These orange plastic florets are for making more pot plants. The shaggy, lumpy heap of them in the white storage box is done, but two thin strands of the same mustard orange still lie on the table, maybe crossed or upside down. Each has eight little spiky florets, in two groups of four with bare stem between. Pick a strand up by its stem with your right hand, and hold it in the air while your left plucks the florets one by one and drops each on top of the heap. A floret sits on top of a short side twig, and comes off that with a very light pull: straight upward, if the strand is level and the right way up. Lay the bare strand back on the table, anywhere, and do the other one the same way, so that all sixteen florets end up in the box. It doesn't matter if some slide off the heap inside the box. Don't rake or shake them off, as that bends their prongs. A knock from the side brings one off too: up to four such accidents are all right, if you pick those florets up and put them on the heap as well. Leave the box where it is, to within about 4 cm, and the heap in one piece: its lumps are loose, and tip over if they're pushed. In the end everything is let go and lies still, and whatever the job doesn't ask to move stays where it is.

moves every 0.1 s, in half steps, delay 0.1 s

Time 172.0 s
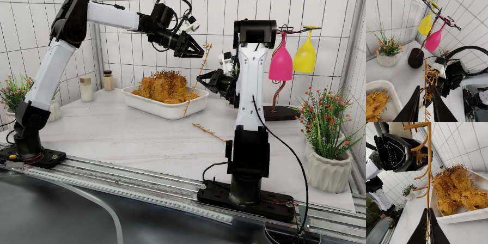C522 R512550491416494553540559570003 L515531502592538494514453413020

L425518568518490508490
L428510563520492508490
L431504560522494507490
L431508560522494507490
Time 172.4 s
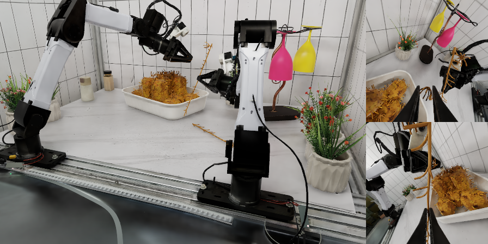C522 R512550491416494554540559570003 L505537512590543500521456413020

L430512562522492507490
L428516563521492510490
L428518563521492510490
L430518564514490509490
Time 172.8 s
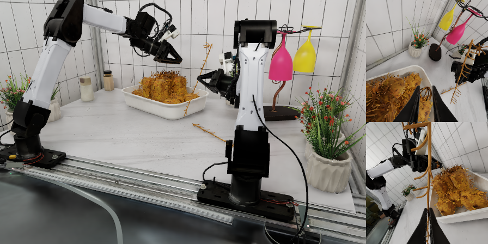C522 R513550491416494554540559570003 L495540521589546507526463411020

L430524564508488507490
L431532566503484505490
L431538568499484506490
L445536557499486504490
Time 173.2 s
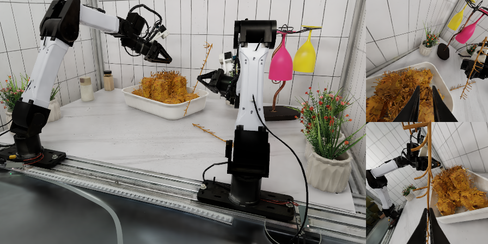C522 R513550491416494554540559570003 L483542531586548516534468411020

L457534548499490504490
L476524532501494504523
L488518521501496504523
L514500499498500500519
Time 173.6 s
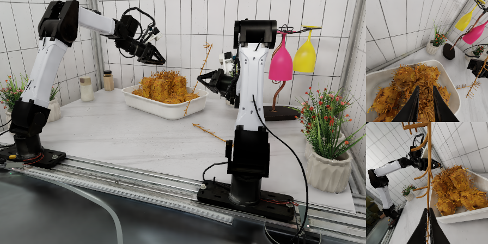C522 R513550491416494554540559570003 L477544536585549520538467414032

L533488481493502497500
L546474467489502496500
L560460456489504494500
L563448451488504492500
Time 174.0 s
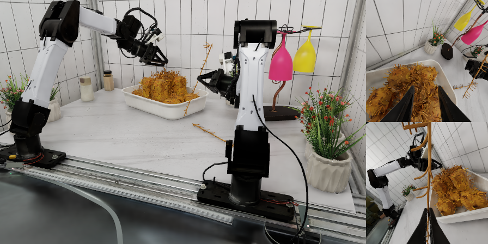C522 R513550491416494554540559570003 L481544533585549516538463415041

L559438452490504492500
L553434454490502492500
L553430454492502490500
L555426451492502490500
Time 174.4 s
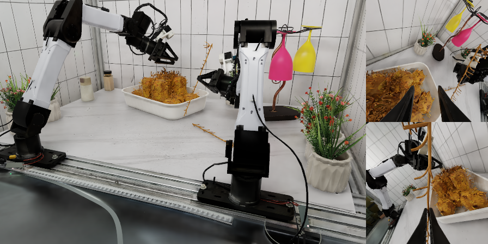C522 R513550491416494554540559570003 L491540525587548509533456417041

L554424449492504490500
L554416449495504489500
L553420450497506488500
L552426448504508489500
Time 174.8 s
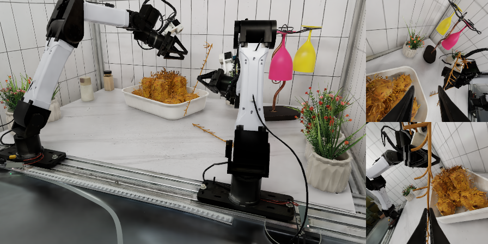C522 R513550491416494554540559570003 L501533516589546503529450418041

L552428448508510488500
L553428450512512487500
L547432455512512487500
L538442467512508487500
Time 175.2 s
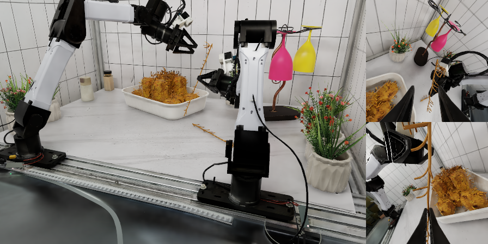C522 R513550491416494554540559570003 L510526507591542498521450416041

L525464484508506492500
L520482498505502495500
L522486506505502495500
L526498507505502495500
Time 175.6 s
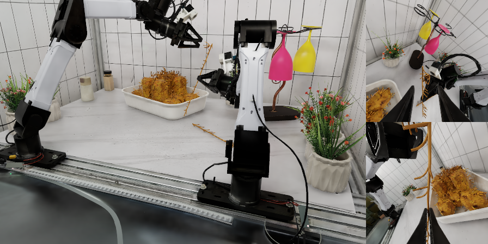C522 R513550491416494554540559570003 L514520503592539496516452414041

L532512505
L534518505502504498500
L534514507
L527504511
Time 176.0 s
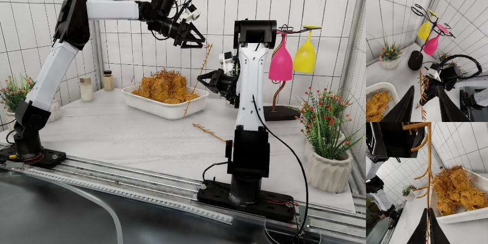C522 R513550491416494554540559570003 L517521502592538494515452413041

L523502509505502497500
L523502511505502495500
L527506511505502497500
L524512509
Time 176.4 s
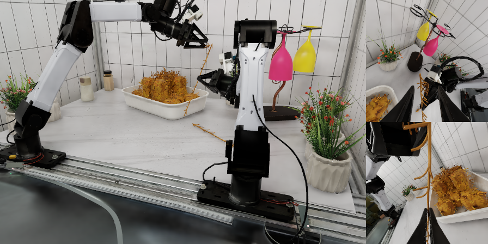C522 R513550491416494554540559570003 L519521503592538494514453413041

L522510507
L515508505
L512504508
L510504508
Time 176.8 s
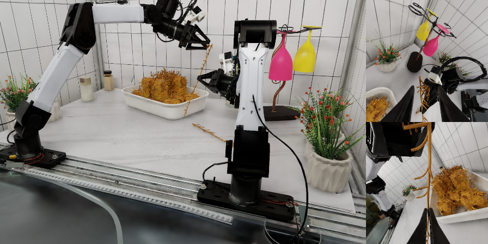C522 R513550491416494554540559570003 L521522503592538493513453413041

L510504508
L510504508
L510504508
L508502507
L503500503
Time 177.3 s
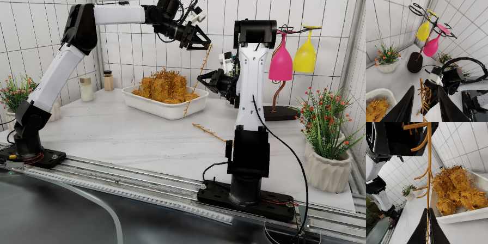C522 R513550491416494554540559570003 L522523503593537493513453412041

hold
hold
hold
hold
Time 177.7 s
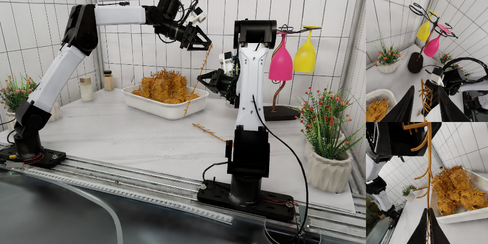C522 R513550491416494554540559570003 L522523504593537494513454412041

L498498498500500500460
L494500499498500500460
L494500499498500500481
L492500500498500500481
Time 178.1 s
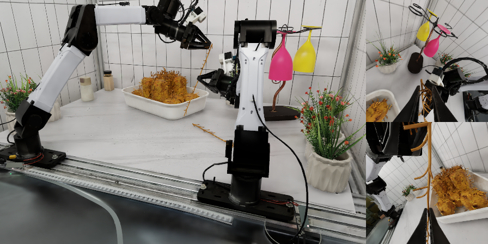C522 R513550491416494554540559570003 L522523504593537494512454412020

L485500505498498500481
L479500509496496501490
L470498513497494503490
L463496510495494503490
R498496498 L459494511493494506490
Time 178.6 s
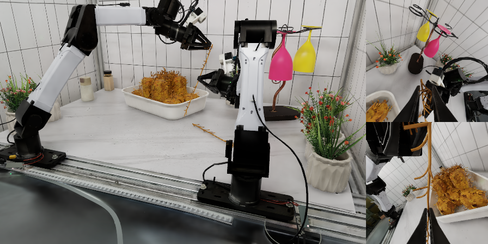C522 R513551491416494554540560569003 L522524504593536494512455412020

L458494513493494506490
L447506528497492507490
L439514538502492508490
L428520546506492509490
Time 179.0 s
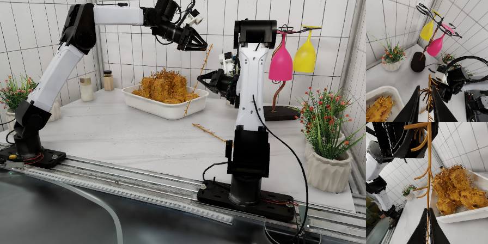C522 R513550491416494554540559570003 L518526508592539496516454413020

L424514553510492508490
L423512552512492508490
L424508547514492507490
R498498472499500484497 L428510544514494507490
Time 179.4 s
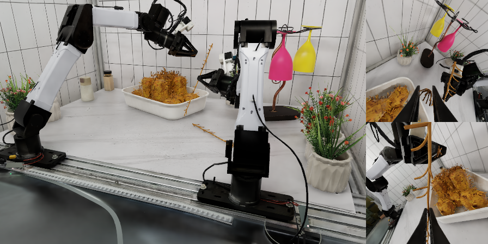C522 R513550491416494554540559570003 L510532516591542501521457412020

R495494442498500470497 L428508546516494507490
R492490416497500458497 L429508548516494507490
R494492407497498449497 L427516549514494507490
R496518405489496449497 L429518550510494508490
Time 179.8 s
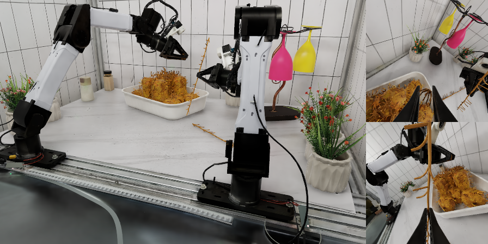C522 R512544483417503555549549572003 L500537526589546508526465410020

R497546400479496449497 L429524550508492508490
R497560394473496451497 L431530550502490508490
R496558388471494449497 L433540551495488507490
R495546384474492448497 L433550551489486506490
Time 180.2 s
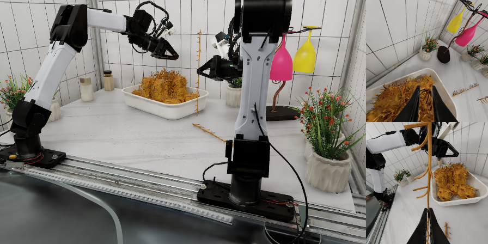C522 R512541471421524556561534572003 L490538535587547515531472409020

R493532385477490450497 L434562553487484507490
R492526387479488449497 L444554545487488507490
R488526388479486451497 L455540536489490505490
R485534393477484452497 L472526520493494504523
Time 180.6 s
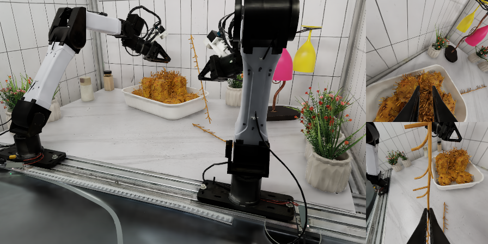C522 R512543457429547553567519572003 L482544543585549520538471412020

R484540399477484452497 L482510510494496501523
R482548410477484452497 L467486497496498501519
R482554416477484452497 L445470492
R482564428480484453497 L425452484
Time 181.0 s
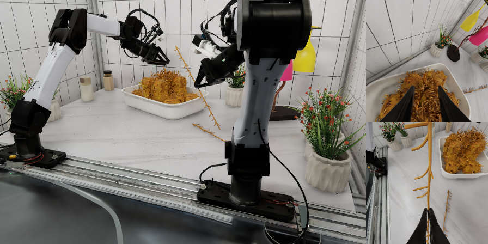C522 R508547445440566544564507577003 L479546544584550521540470413041

R482572436480484453497 L415432476
R481584443478484454497 L436434471
R482596445475486452497 L465448469497504497500
R483602449475486452497 L485472470493506497500
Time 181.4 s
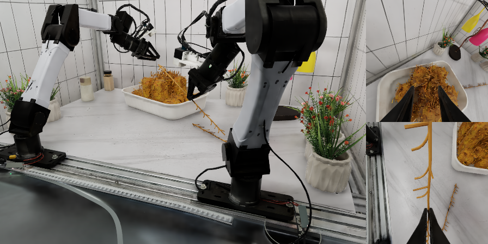C522 R503555438453581535555496583003 L469540546583550525543471414041

R485606450473486453497 L490488473491504498500
R486602454474488455497 L491488477491504498500
R486598456476488456497 L494486481495502497500
R487592458477488458497 L497484486
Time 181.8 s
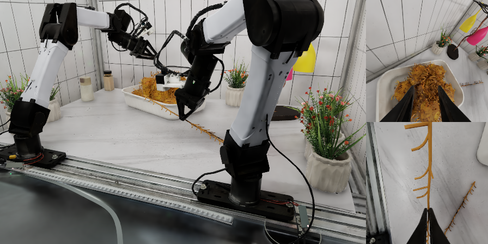C522 R498569432471593523543492590003 L468539543583551522541469414041

R490582461479490462497 L498486490
R495566466481494469497 L498490498
R503556475481498478497
R508546482480502484497 L500506502
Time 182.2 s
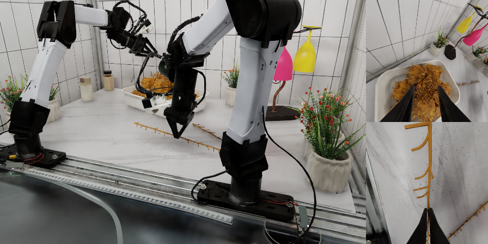C522 R494579428486598514534492594003 L468536542584550521540469414041

R509538484481504488497 L500508502
R505530485484504491497 L501506504
R501522487486504493497 L499504504
R501522485485502495497 L501502504
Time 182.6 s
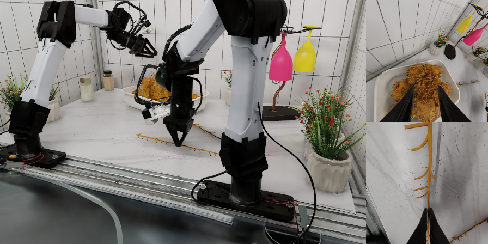C522 R496586427494600508533495594003 L468537541584550521540468414041

R501520484485502495497 L501502504
R502520481485502495497 L501502504
R502520481485502495497 L499502504
R502518481485502495497 L499502504
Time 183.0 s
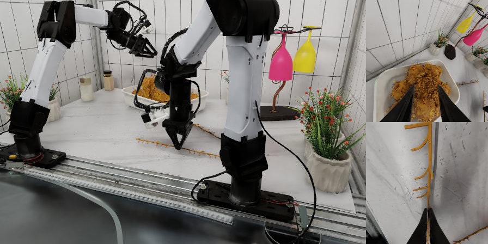C522 R495589428496600504534497594003 L468537541584550521540468414041

R502514481487502495497 L501502504
R502508481489502496497
R502504481489502498497
R504504481489502498497
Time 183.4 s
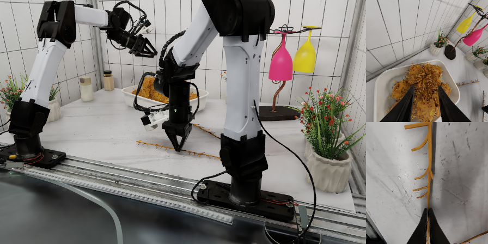C522 R495590428498600503534498594003 L468537542584550521540468414041

R504504481489502498497
R504504479489502498497
R502504481489502498497
R502504483489502498497
R501502485492502500497
R500500490
R500500492
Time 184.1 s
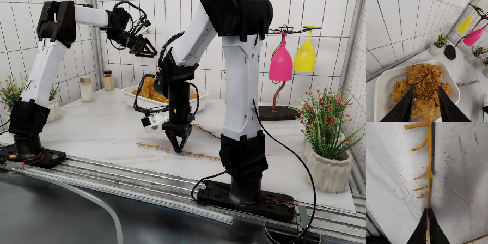C522 R496591426499600499535501594003 L468537542584550521540468414041

hold
hold
hold
hold
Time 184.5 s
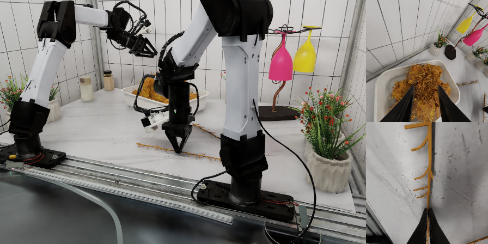C522 R495591426498600498535502594003 L468537542584550521540468414041

R500498500502500500521
R500498500500500500521
R500472502511500506516
R500444502521500514500
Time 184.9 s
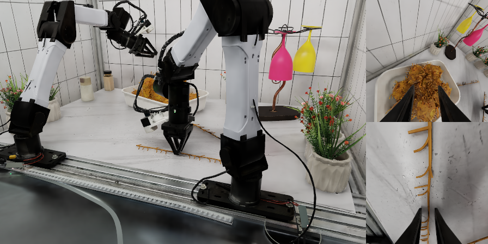C522 R495591426498600499535502594023 L468537542584550521540468414041

R500422502531500520500
R501414504533500521500
R502422502531500520500
R502428500529500518500
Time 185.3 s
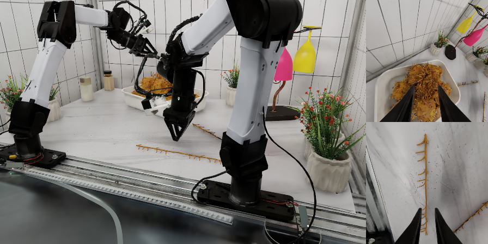C522 R495578426487598515535490593023 L468537542584550521540468414041

R504456499519500512500
R502480502510500506500
hold
R502508500
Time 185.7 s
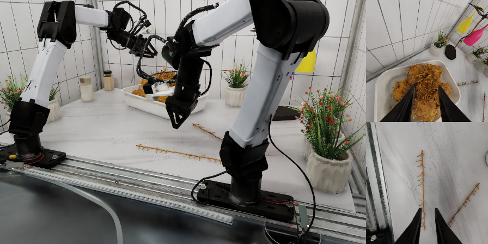C522 R495570426480595525536483592023 L468537542584550521540468414041

R502508502
R502508502
R500506502
R499502504
R497500505
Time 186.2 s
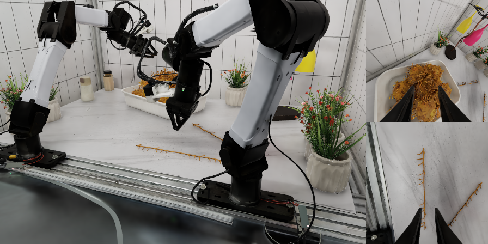C522 R495570426481595524536484592023 L468537542584550521540468414041

R497500505
R497498505
R499498504
R498500502
